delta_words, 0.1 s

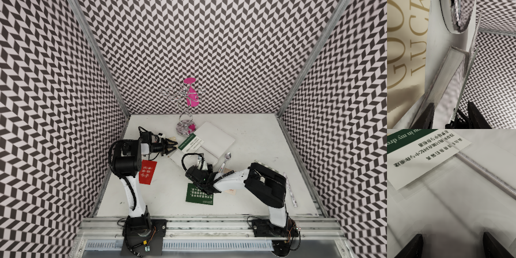R 35 846 409, -3 58 82, 99 -7 9, 65. L -127 838 542, 90 31 31, 25 -94 22, 40. Camera 881, -1 78 63, 100 1 0

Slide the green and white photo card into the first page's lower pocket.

R right 3 down 13 near 6 tipnear 3 ccw 1 tipright 1 open 1 L left 9 up 40 near 27 tipaway 6 cw 4 tipleft 2 open 2
